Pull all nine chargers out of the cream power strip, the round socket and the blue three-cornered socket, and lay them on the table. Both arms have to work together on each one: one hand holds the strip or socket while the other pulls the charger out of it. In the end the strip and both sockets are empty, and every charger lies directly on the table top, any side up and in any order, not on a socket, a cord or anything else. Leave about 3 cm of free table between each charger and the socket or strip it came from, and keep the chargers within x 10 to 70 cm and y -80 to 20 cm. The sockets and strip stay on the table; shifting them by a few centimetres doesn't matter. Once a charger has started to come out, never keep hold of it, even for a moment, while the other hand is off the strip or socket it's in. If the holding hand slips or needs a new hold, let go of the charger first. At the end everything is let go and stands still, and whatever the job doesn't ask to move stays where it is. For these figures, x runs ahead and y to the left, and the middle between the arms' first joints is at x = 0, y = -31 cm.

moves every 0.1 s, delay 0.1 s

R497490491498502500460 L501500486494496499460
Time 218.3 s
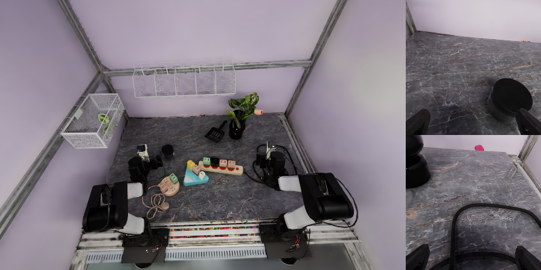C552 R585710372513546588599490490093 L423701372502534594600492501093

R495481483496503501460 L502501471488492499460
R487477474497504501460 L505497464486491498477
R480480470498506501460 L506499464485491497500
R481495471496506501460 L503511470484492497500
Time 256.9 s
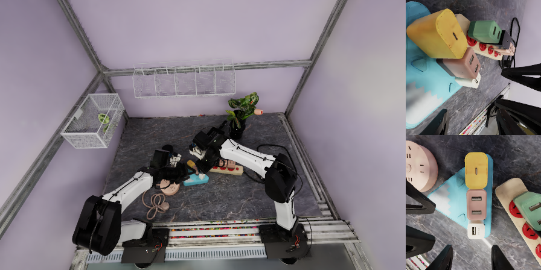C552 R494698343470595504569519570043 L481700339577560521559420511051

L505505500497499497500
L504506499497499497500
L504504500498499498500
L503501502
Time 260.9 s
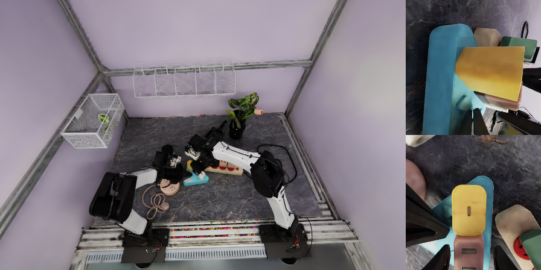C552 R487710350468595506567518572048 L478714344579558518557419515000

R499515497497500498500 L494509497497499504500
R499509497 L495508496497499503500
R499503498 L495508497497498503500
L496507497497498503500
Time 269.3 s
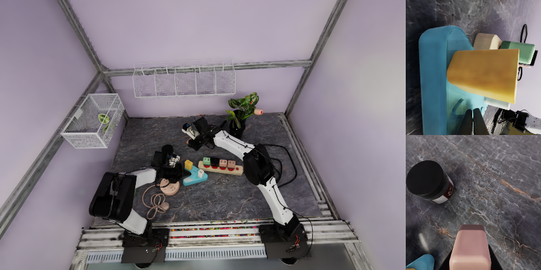C552 R476705388442575531557510582026 L477714345579558520557419514000

R490505515511494511490 L499510492496500503500
R492506513511494511490 L499510492495500503500
R493507512511494511490 L499510492495500503500
R493507511511494510490 L499510492496500503500
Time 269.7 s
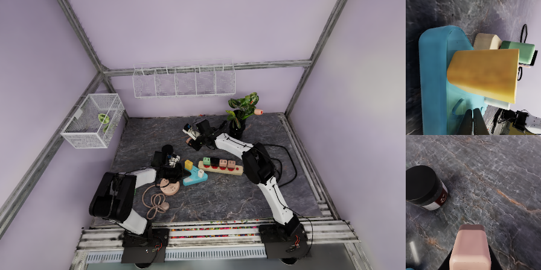C552 R475708392435568535553507584026 L477714345579558520557419514000

R493507509511494510490 L499510492496500503500
R493508508510494510490 L499510492495500503500
R494509506510495510490 L499510492495500503500
R495509505509495509490 L499510492495500503500
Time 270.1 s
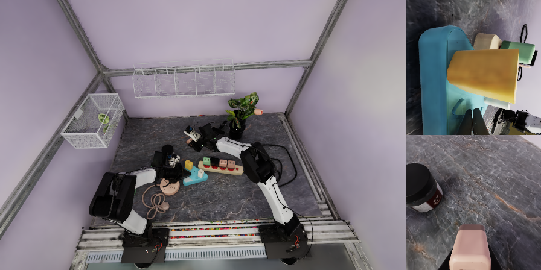C552 R475712394430560538550503586026 L477714345579558520557419514000

R496510503508495508490 L499510492495500503500
R497509501507496507490 L499510492495500503500
R498507500506496506490 L499510492495500503500
R498506499503497504490 L499510492495500503500
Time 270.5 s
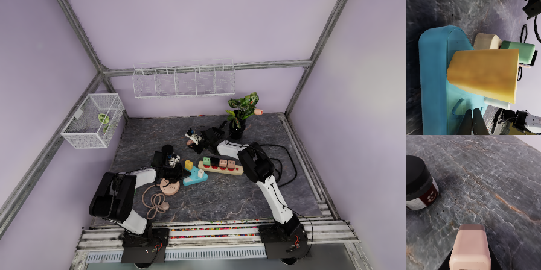C552 R475717395427555540548501588026 L477714345579558520557419514000

R498505499502497503490 L499510492496500503500
R499506498501498503490 L499510492495500503500
R500508498500498502490 L499510492495500503500
R501510497 L499510492495500503500
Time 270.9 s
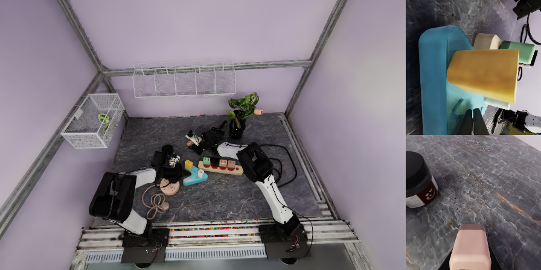C552 R474719395426553540548500588026 L477714345579558520557419514000

R501510497 L499510492495500503500
R501507497 L499510492495500503500
R501504497 L499510492495500503500
R501504497 L499510492495500503500
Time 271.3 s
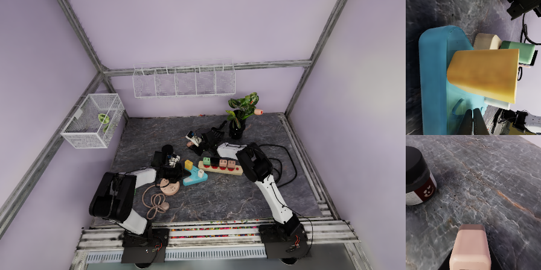C552 R474720395426553540548500588026 L477714345579558520557419514000

R501504497 L499510492495500503500
R501504497 L499510492496500503500
R501504497 L499510492495500503500
R500504497 L499510492495500503500
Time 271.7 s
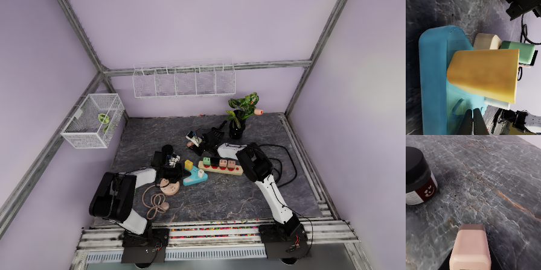C552 R475720395425552540547500588026 L477714345579558520557419514000

R500504498 L499510492495500503500
R500504498 L499510492495500503500
R500504498 L499510492496500503500
R500503498 L499510492495500503500
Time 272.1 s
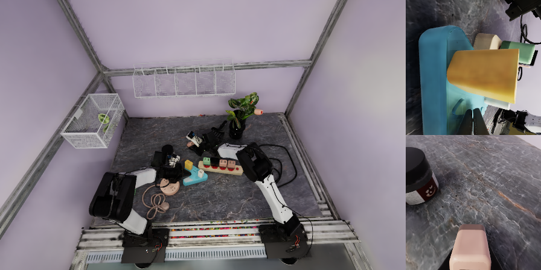C552 R475720395424552540546500589026 L477714345579558520557419514000

R500503498 L499510492495500503500
R500504498 L499510492495500503500
R500503499 L499510492495500503500
R501503499 L499510492495500503500
R501503499 L499510492496500503500
R500503499 L499510492495500503500
R500503499 L499510492495500503500
R501503499 L499510492495500503500
R501503499 L499510492495500503500
R500498499499500499528 L499510492495500503500
R500493500499500499528 L499510492495500503500
R501474500499501499525 L499510492495500503500
R501451502 L499510492495500503500
R501434495500502498500 L499510492495500503500
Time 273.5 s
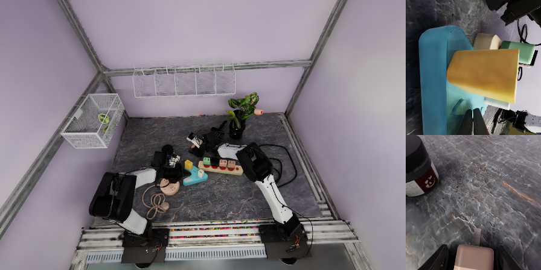C552 R476723393426556537546503589053 L477714345579558520557419514000

R503422488498503496500 L499510492495500503500
R501424493502504498500 L499510492495500503500
R497430486501504497500 L499510492495500503500
R497443477498504495500 L499510492495500503500
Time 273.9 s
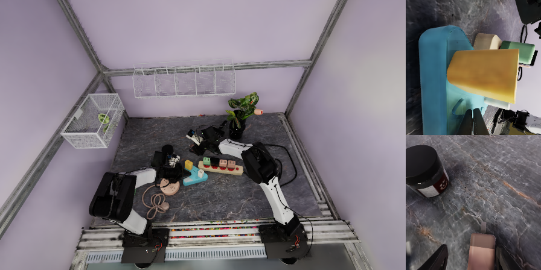C552 R478714389430563533547506588053 L477714345579558520557419514000

R499457469492505491500 L499509492496500503500
R500461466490506489500 L499510492495500503500
R502459469490506488500 L499510492496500503500
R504458470490507488500 L499510492495500503500
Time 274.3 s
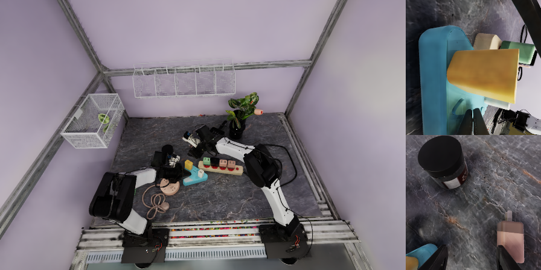C552 R477711378439575525549511587053 L477714345579558520557419514000

R506456471490507488500 L499510492495500503500
R507457472490507488500 L499510492496500503500
R507462472489507487500 L499510492495500503500
R507471472488507486500 L499510492496500503500
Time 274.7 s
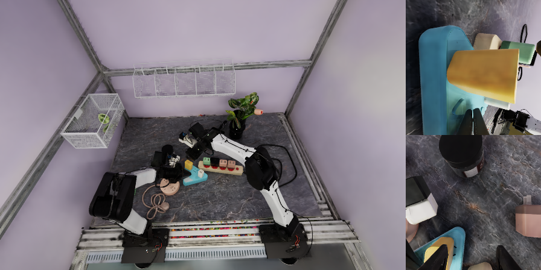C552 R476703370449585517553515584053 L477714345579558520557419514000

R506486474487507486500 L499510492495500503500
R507497475487507485500 L499510492495500503500
R506502480489506488500 L499510492495500503500
R503500486492506491500 L499510492495500503500
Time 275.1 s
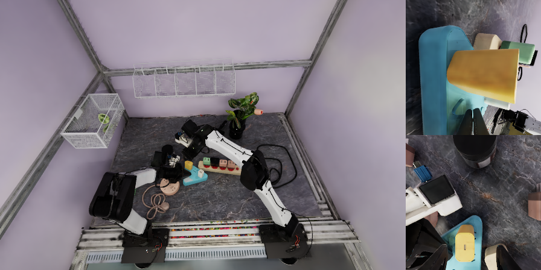C552 R474699363460591508558518580053 L477714345579558520557419514000

R501503491495505494500 L499510492496500503500
R499506497497505495500 L499510492496500503500
R498507498499504497500 L499510492495500503500
R497504500502503499500 L499510492495500503500
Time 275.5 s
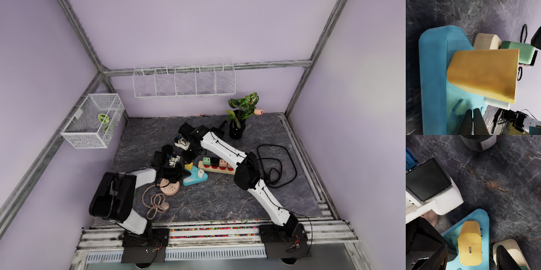C552 R474704360467594501562521576053 L477714345579558520557419514000

R497501500502502499500 L499510492496500503500
R496500501502502499500 L499510492495500503500
R492492505505502502500 L499510492495500503500
R491492505506502503500 L499510492496500503500
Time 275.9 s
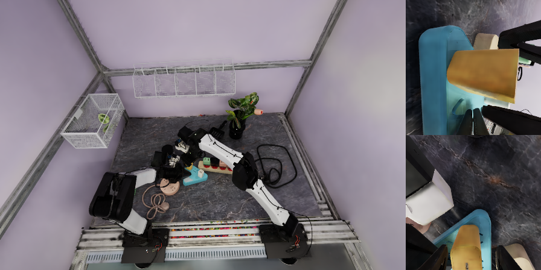C552 R474710359470595499563521575053 L477714345579558520557419514000

R492496504506501503500 L499510492495500503500
R493497503506501503500 L499510492495500503500
R493490504506501503500 L499510492496500503500
R493483505507501504500 L499510492495500503500
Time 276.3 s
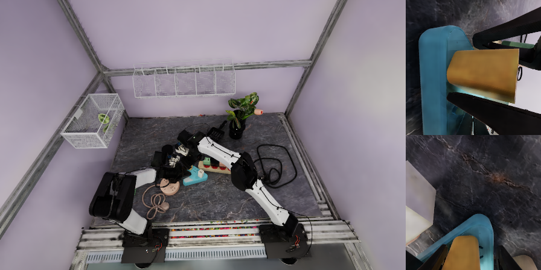C552 R474716358471596498563521575053 L477714345579558520557419514000

R494485504506501503500 L499510492495500503500
R496487501505501502500 L499510492495500503500
R497490500504501501500 L499510492495500503500
R498493499503501500500 L499510492496500503500
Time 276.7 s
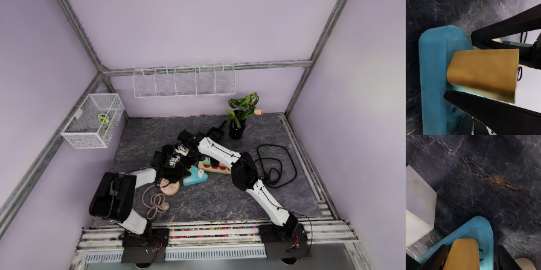C552 R473716359470595499563521575053 L477714345579558520557419514000

R498494499503501500500 L499510492495500503500
R498493499503501500500 L499510492495500503500
R498493499503501500500 L499510492495500503500
R498493499503501500500 L499510492495500503500
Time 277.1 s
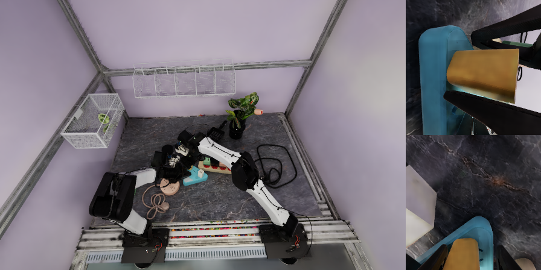C552 R473716359470595499563521575053 L477714345579558520557419514000

R498493499503501500500 L499510492496500503500
R498493499503501500500 L499510492496500503500
R498493499 L499510492495500503500
R497493499 L499510492495500503500
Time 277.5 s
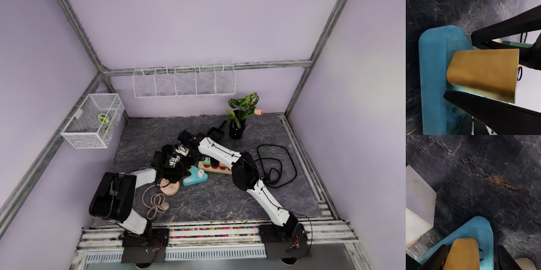C552 R474716359470595500564521574053 L477714345579558520557419514000

R497494499 L499510492495500503500
R498494499 L499510492495500503500
R498495499 L499510492495500503500
R499495500 L499510492495500503500
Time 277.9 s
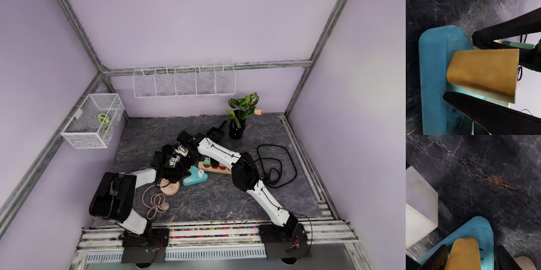C552 R473716359471596502564518575053 L477714345579558520557419514000

R499495500 L499510492495500503500
R500495500 L499510492495500503500
R500496500 L499509492496500503500
R499496500 L499510492495500503500
R500496500 L499510492495500503500
R500496500 L499509492496500503500
R499496500 L499510492496500503500
R500496500 L499510492495500503500
R499496500 L499510492495500503500
R500496500 L499510492495500503500
R500496500 L499510492495500503500
R500497500 L499510492495500503500
R500498500 L499509492496500503500
L499510492495500503500
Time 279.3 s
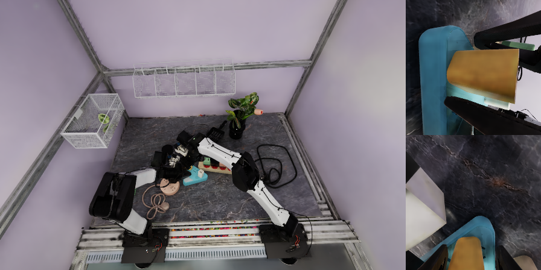C552 R473715358470595502564519575053 L477714345579558520557419514000

L499510492495500503500
L499510492495500503500
R499501500500500500460 L491522487491497508500
R497501500500500500460 L483534482486494514500
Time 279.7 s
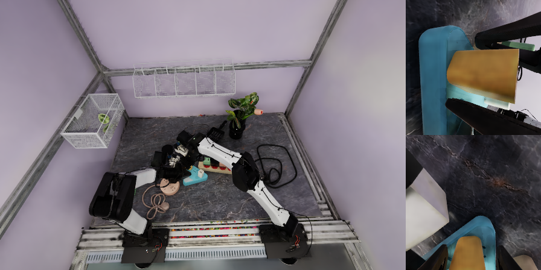C552 R473715358470595502564519575045 L477714345579558520557419514000

R498501500500500500464 L483534482486495514500
R498501501501501499474 L480538479484494516500
R498501502501500499474 L477544475482493518500
R494487507504501503474 L477543475482493518500
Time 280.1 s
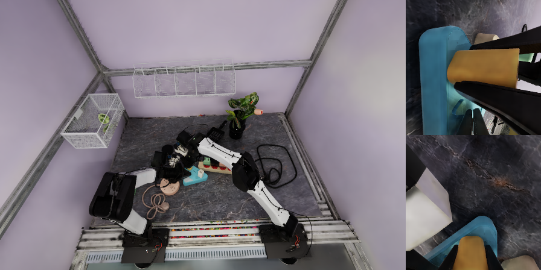C552 R473714358469595501564520575027 L477714345579558520557419514000

R489474514508501507490 L477543475482493518500
R484461519511501511490 L477541477483493518500
R483458520512501512490 L477542477483493518500
R483450522513501513490 L477542477483493518500
R481441526515502515490 L477542477483493518500
R483440525514502514490 L477541477483493518500
R485441524513502514490 L477541477483493518500
R488451521511502511490 L483533481486495514500
R496476513506501505490 L486528485488496512500
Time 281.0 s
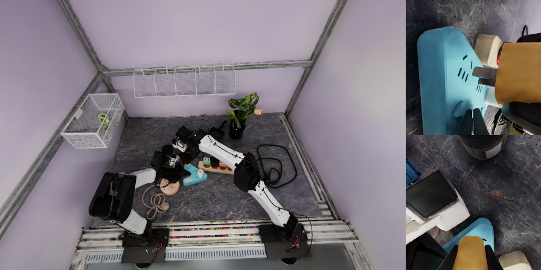C552 R470703361462592508562519576027 L477714345578559520557419514000

R502499507501501499490 L488525486490496510500
R506510504498501496490 L490523487491497509500
R505511504498501496490 L491521489492497507500
R503513506499501497490 L492520490492497507500
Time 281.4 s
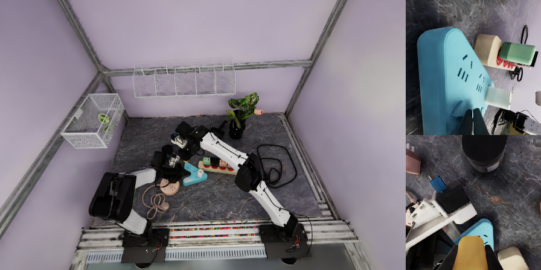C552 R469697361459591510562519576027 L477714346578559520557419514000

R502519506498501497490 L493518491493498506500
R502522506498501496490 L494515492494498505500
R501521507499501497490 L496513493495499504500
R500521508499501497490 L497511494496499503500
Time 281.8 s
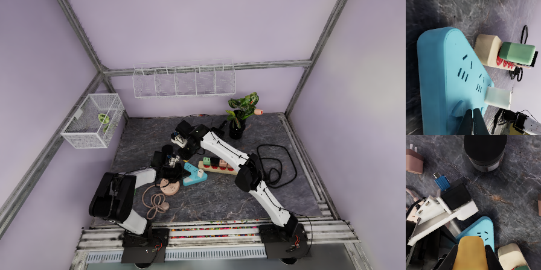C552 R470696361460591509562519576027 L477714346578559520557419514000

R500517507 L497510495496499503500
R500511507 L497510495496499503500
R501502505 L497510495496499503500
R500495504 L497510495496499503500
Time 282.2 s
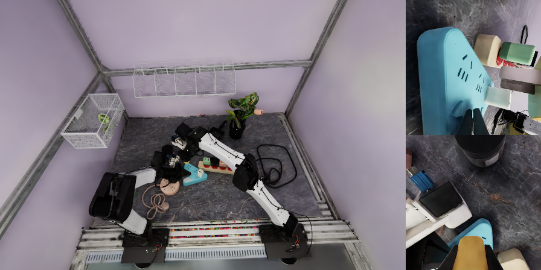C552 R470702361463592507563520576027 L477714346578559520557419514000

R500494503 L497510495496499503500
R500495502 L497510495496499503500
L497510495496499503500
L497510495496499503500
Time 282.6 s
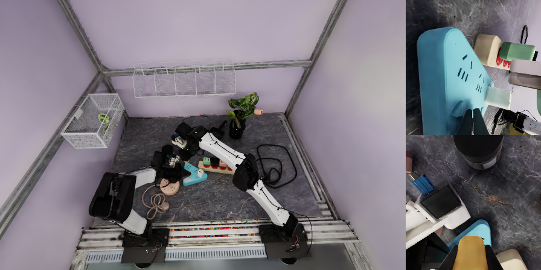C552 R469701362462592508563519576027 L477714346578559520557419514000

L497510495496499503500
L497510495496499503500
L497510495496499503500
L497510495496499503500
L497510495496499503500
L497510495496499503500
R498484498504499504490 L498506497498499502500
R497469497507498508490 L500502499499500500500
R495452497510498513490 L501498501501500499500
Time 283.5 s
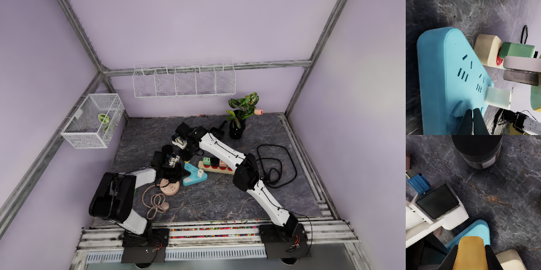C552 R470702362463592508563518576027 L477714346578559520557419514000

R491448501511498514490 L501497501
R493450491512497515490 L501499501
R497461478511496515490 L500500500500500500500
R500474473508496511490
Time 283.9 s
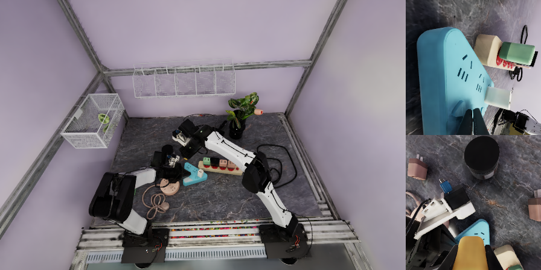C552 R472691361454588516560518578027 L477714346578559520557419514000

R497476469509496512490
R496478470509496514490
R501485472507497511490
R501485472507496512490 L500495501501500500500
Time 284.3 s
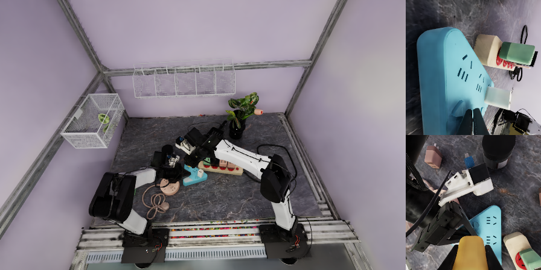C552 R476690349449584517556517581027 L477714346578559520557419514000

R500485471508496513490 L501489503503500499500
R499487477507497511490 L501489503503500499500
R496485479507497512490 L502474504506500498500
R494485483507497513490 L503459506510501497500
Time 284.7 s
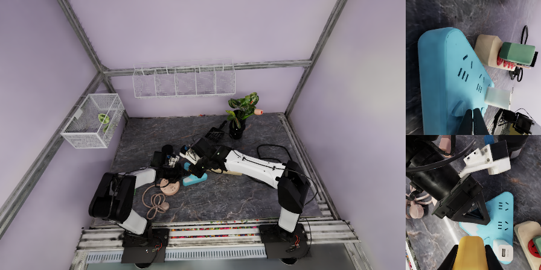C552 R480690339443580518551517584027 L476714345578559521557419515000

R498489482506497511490 L505450507512502496500
R499490478507496512490 L509447508514503493500
R498490477508495514490 L512445511515505492500
R498496476509495515490 L513453512514505491500
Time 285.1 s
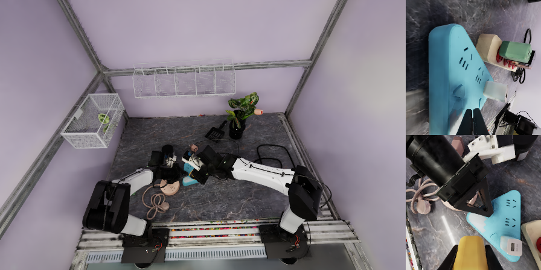C552 R483691332437575520547516587027 L473710344574563523561423517000

R496498478509494516490 L514459513513505491500
R493501482509494516490 L514464513513505491500
R492501485510493516490 L514464514513505491500
R490500487510493516490 L518466514511506491500
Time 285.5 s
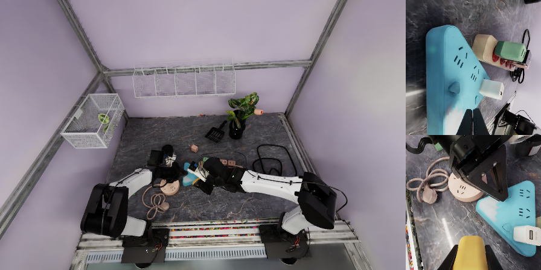C552 R486697325431569521542514590027 L473709344573564524562423516000

R489499488510492517490 L523468515509506491500
R488496489510491518490 L527471515507506491500
R488493490510491518490 L529473514504506490500
R488490491511491519490 L530475511503506490500
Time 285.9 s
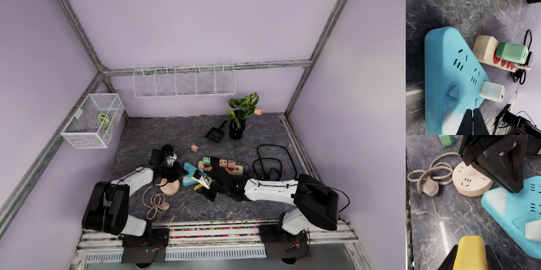C552 R488704321424562521536512593027 L474710345573565522563424517000

R487489492511491519490 L530476511503505490500
R488492492511490518490 L526475510504505490500
R489495493510490517490 L522472510506505489500
R490499494510491515490 L519468512508504489500
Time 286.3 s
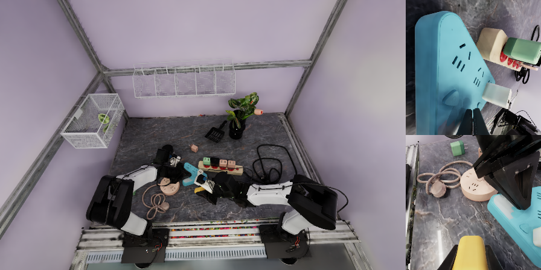C552 R488706319416550521528508596027 L477713343572567517564426522000

R491499494510491515490 L519467513509504489500
R492498496509492515490 L519467513509504489500
R493498497509493515490 L519466513509505489500
R494501497508494513490 L519466513510505489500
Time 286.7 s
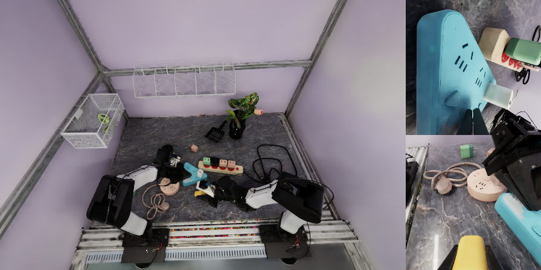C552 R488711317411542518522504598027 L478713344572567517563426523000

R495502497507494511490 L518469511509505489500
R495499498506495509490 L515475506507504490500
R496497498504496507490 L510482502505503493500
R496498498502497505490 L506487501503502495500
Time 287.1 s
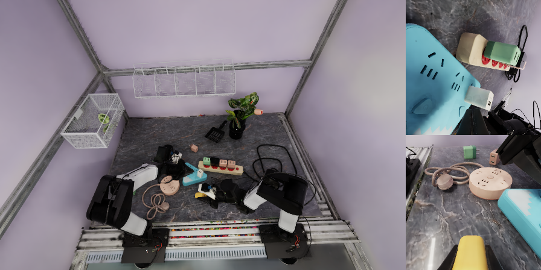C552 R488715317408536517518500598027 L481707346577561519559421517000

R498502497500497503490 L503493501502502497500
R499507497499498501490 L501498500
R500508496
R500509496499498500490 L499502500
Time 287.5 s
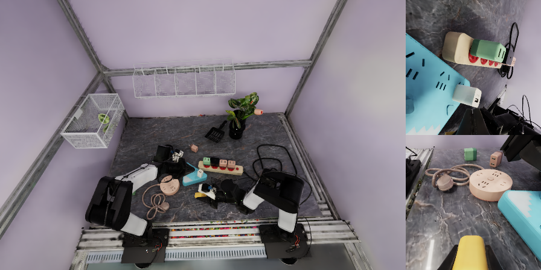C552 R487716317408535517518500598027 L483704347580558519556418514000

R500508496 L499502500
R499505497 L499503500
R499502497 L499502500
R499500497 L499502500
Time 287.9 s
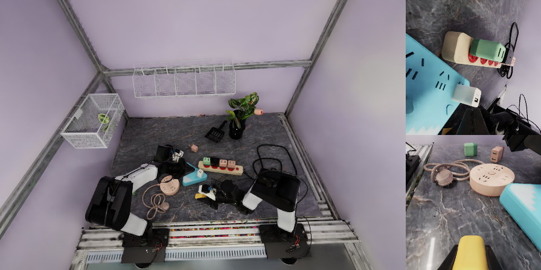C552 R488718316408536516518500598027 L483704347580557519556418514000

R499500497 L499502500
R499500497 L499502500
R499500497 L499502500
R499501497 L499502500
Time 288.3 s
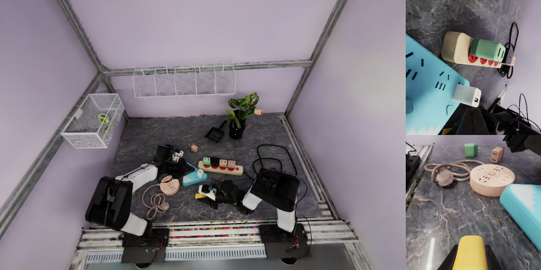C552 R488718316408536516517500599027 L483704347580557519556418513000

R499500498 L499502500
L499502500
L500502499
L500503499
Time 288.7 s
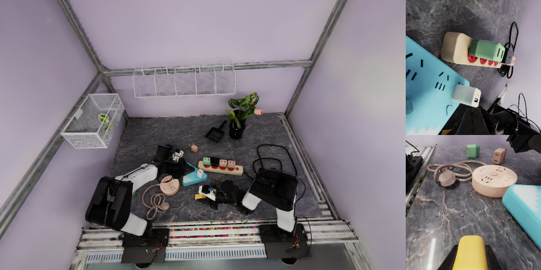C552 R487718316407535515516500599027 L483704347580557519556418512000

L500503499
L499502500
L499502500
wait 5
R499495501500501500526 L501504502501499500500
R499489501500501501526 L501507503502499500500
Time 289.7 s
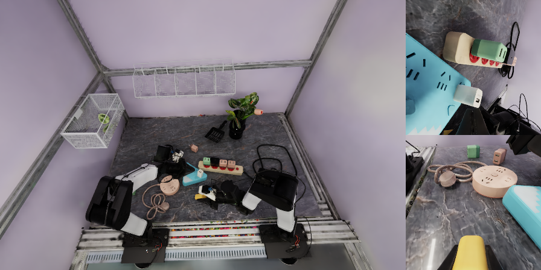C552 R487718316407535515516500599028 L483705347579558518557419513000

R498479502499501499523 L501511503
R497469503499501498500 L501514502
R499460505497502495500 L500516499
R501459507494503491500 L501516499
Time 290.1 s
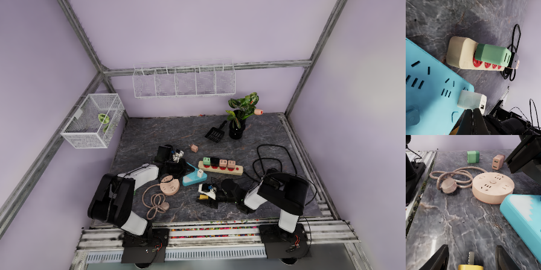C552 R487711316407534515516500599051 L483707348579558520557419512000

R505472506493503488500 L501512499
R509492514488505482500 L501512499
R513510522484506475500 L501514498
R515513528481508471500 L500516496
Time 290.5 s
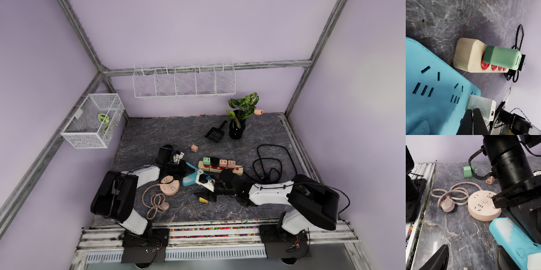C552 R486698320409539516519503598051 L483711348579558520557419512000

R516506529482508471500 L499517495499500500500
R517507523482507471500 L498514494498499501500
R520512520481507470500 L497513494497499502500
R522516516481507469500 L496512493496499502500
